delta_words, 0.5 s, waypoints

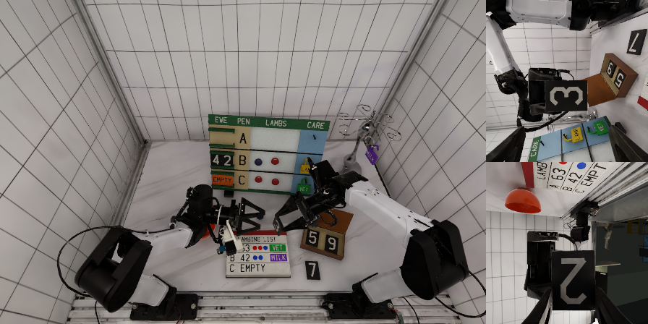R 115 664 330, -88 38 -30, 33 3 -94, 43. L 43 678 343, 99 8 -9, -8 100 0, 86. Camera 885, 0 76 65, 100 1 0

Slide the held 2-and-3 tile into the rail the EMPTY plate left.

R right 0 close 10 L right 44 down 3 away 1 tipright 2 open 1
